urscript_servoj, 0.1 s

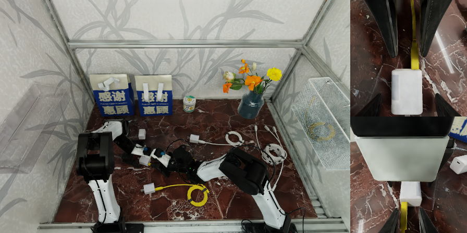R joints 55 129 65 42 -15 -7, 290 181 36, 30 88 -37, 95 -32 1, 28. L joints 4 115 75 -62 27 115, 314 248 23, -16 -46 -87, -95 32 0, 71. Camera -111 84 875, 63 -1 -77, 0 -100 1
servoj([0.9522, 2.2451, 1.1270, 0.7276, -0.2631, -0.1287]) # right
rq_move(178) # right
servoj([0.0695, 2.0050, 1.3040, -1.0780, 0.4672, 2.0031]) # left
rq_move(63) # left

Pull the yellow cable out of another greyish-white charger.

servoj([0.9574, 2.2832, 1.1298, 0.7417, -0.2663, -0.1215]) # right
servoj([0.0668, 2.0103, 1.3073, -1.0728, 0.4689, 1.9948]) # left
rq_move(62) # left
